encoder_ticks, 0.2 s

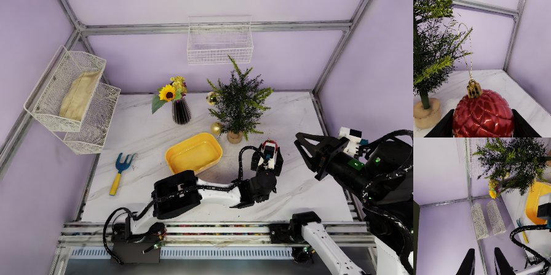R joints 7 40 86 -60 -27 86, 151 -205 448, 79 57 -24, -23 -9 -97, 20. L joints -77 126 81 44 -59 -7, 261 -198 207, 95 -32 -1, -31 -94 11, 56. Camera -128 16 908, 53 2 -85, 0 -100 -3
2131,2504,3022,1360,1743,3028,20,1167,3479,2975,2547,1377,1972,56

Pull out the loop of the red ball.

2131,2504,3022,1360,1743,3029,20,1168,3483,2972,2550,1380,1972,52
